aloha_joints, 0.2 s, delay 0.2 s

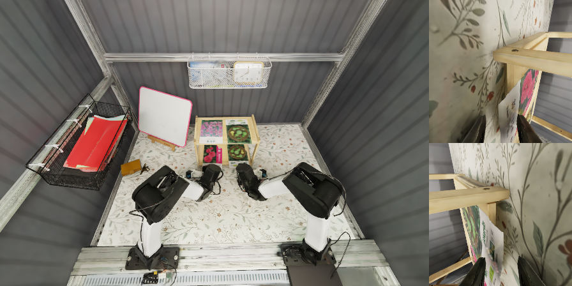R joints 38 114 44 32 27 109, 392 -87 24, 83 7 -56, -55 -4 -83, 34. L joints -40 114 46 29 -29 -110, 393 80 24, 82 -6 -56, 56 -6 83, 34. Camera -50 59 795, 63 -1 -78, -2 -100 -1
[-0.693, 1.985, 0.801, 0.510, -0.505, -1.913, 0.37, 0.666, 1.990, 0.771, 0.561, 0.477, 1.904, 0.37]

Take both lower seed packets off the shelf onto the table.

[-0.709, 2.088, 0.745, 0.884, -0.562, -1.817, 0.35, 0.682, 2.094, 0.727, 0.910, 0.533, 1.813, 0.35]
